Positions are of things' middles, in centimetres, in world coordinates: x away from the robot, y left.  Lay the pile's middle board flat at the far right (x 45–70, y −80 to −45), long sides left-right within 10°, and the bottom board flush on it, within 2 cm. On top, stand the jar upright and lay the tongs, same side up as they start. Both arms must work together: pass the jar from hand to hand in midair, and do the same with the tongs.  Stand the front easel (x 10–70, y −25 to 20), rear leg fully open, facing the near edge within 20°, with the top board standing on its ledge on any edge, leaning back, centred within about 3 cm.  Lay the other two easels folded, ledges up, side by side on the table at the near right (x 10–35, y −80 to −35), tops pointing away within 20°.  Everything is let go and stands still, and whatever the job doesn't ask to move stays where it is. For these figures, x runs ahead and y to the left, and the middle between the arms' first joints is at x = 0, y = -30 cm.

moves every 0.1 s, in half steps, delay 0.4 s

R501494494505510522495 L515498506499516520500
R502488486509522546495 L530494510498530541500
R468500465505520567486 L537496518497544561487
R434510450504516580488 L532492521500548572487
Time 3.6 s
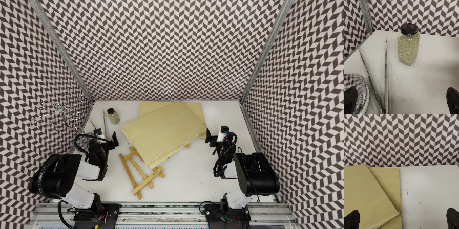C551 R558685374495509599600505504094 L403691370480517597598500520093

R409522435499510584482 L527490525504552580481
R404524432497508586488 L529482530511556585488
R404522432493506585481 L531476533518558589483
R406520432491506582487 L533474531522558590489
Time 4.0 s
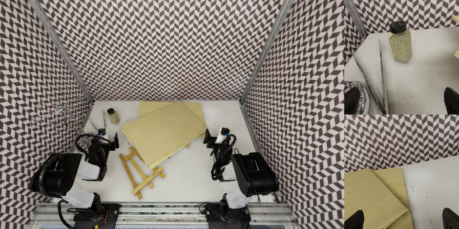C551 R551688369497510599596528500079 L406694371492520598598522504081

R406516431490504580481 L534476527526560591483
R407518427486502577488 L535476524530560590488
R409516419482500578490 L534480521535560588486
R406512416478496579500 L535484517540560587492
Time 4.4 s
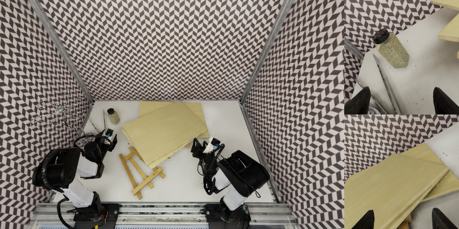C551 R530694357486514598579561502055 L408694375509519598580557481059

R405508418473494582500 L533484517543558581500
R404512424467492580500 L533482515546556578500
R417514437465494574500 L533482515544552569500
R427514448465494565500 L532486512542548560500
